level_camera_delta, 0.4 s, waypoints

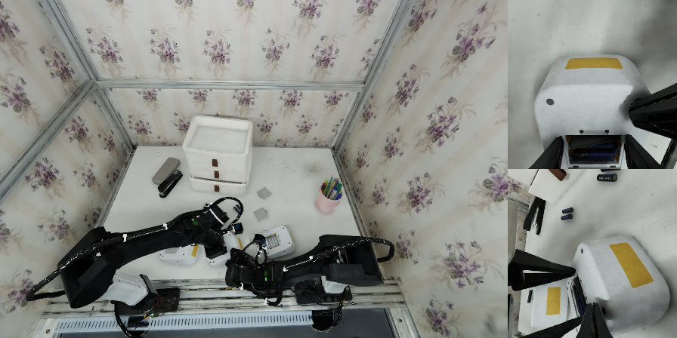R -47 818 283, -47 53 71, 67 74 -11, 0. L -93 827 306, 32 94 11, 33 0 -94, 50. Camera 882, 3 77 64, 100 -3 0

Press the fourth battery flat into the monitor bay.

R501502500499500498500 L489482495500500500499
